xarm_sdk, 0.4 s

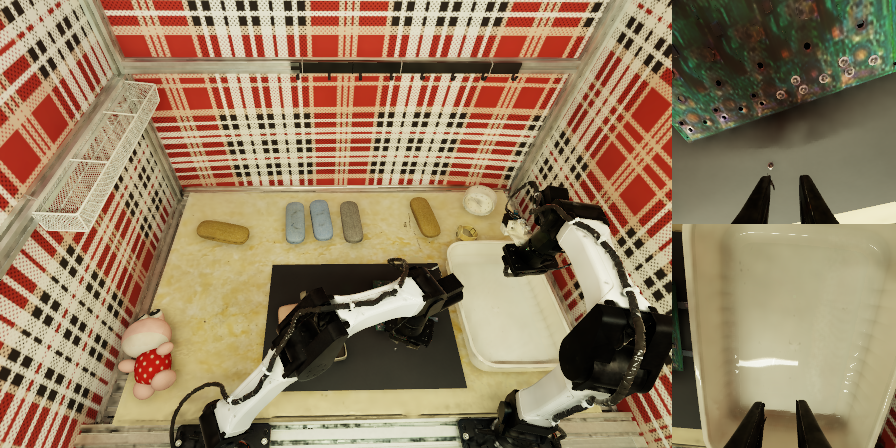R 314 -361 174, 16 2 -99, 9 -100 0, 19. L 201 -105 44, -3 0 -100, -40 -92 1, 21. Camera -128 80 895, 64 -3 -77, -2 -100 1
right.set_servo_cartesian([313.8, -360.5, 174.4, -179.8, -9.1, 5.3])
right.set_gripper_position(180)
left.set_servo_cartesian([201.3, -105.1, 44.1, 179.6, 1.6, -23.4])
left.set_gripper_position(193)

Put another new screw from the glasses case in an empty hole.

right.set_servo_cartesian([314.0, -360.3, 174.3, -179.8, -9.2, 5.3])
right.set_gripper_position(184)
left.set_servo_cartesian([197.3, -94.9, 33.0, 180.3, 4.5, -23.9])
left.set_gripper_position(202)
